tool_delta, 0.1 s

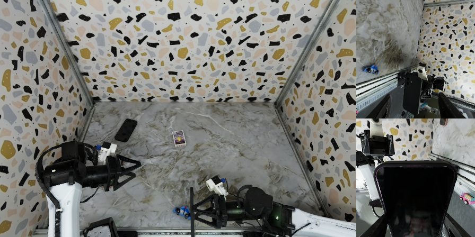R 70 671 184, -99 14 -1, 14 99 -6, 74. L -135 598 292, 85 40 35, 37 -92 16, 59. Camera 889, 1 76 65, 100 -1 0

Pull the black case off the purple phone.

R498465496514500495482 L500500500500500500501
